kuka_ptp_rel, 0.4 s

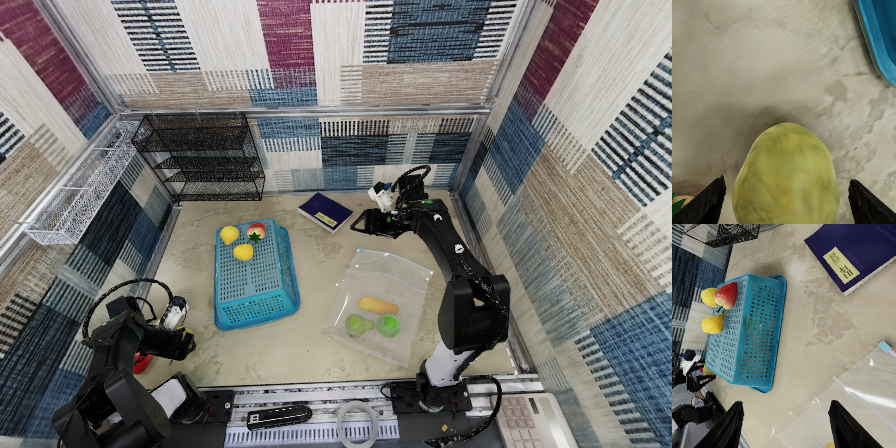R joints 6 96 84 -46 -43 8, 394 -155 219, 32 71 -63, 29 -70 -65, 60. L joints 37 61 30 -51 10 49, 150 380 38, 19 -6 -98, -24 -97 1, 87. Camera -110 -75 883, 62 -1 -79, -4 -100 -2

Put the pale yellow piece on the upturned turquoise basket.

L: PTP_REL {A1 -0.03, A2 0.04, A3 -0.14, A4 0.22, A5 -0.01, A6 -0.05}
L: GRIP(87.7)
